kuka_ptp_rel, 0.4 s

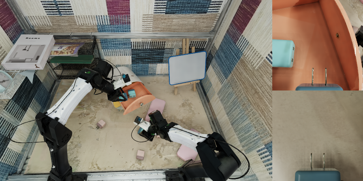R joints 31 79 34 -9 -18 -24, 246 -94 51, 29 55 -78, 88 -48 -1, 41. L joints -29 113 121 -72 33 39, 360 8 256, 5 -66 -75, -97 -21 12, 41. Camera -112 -45 889, 63 -2 -78, -3 -100 0

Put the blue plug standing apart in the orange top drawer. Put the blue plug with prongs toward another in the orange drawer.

R: PTP_REL {A1 0.10, A2 0.00, A3 -0.06, A4 -0.29, A5 0.17, A6 0.09}
R: GRIP(20.1)
L: PTP_REL {A1 0.20, A2 -0.15, A3 -0.12, A4 0.13, A5 -0.29, A6 -0.13}
L: GRIP(19.9)
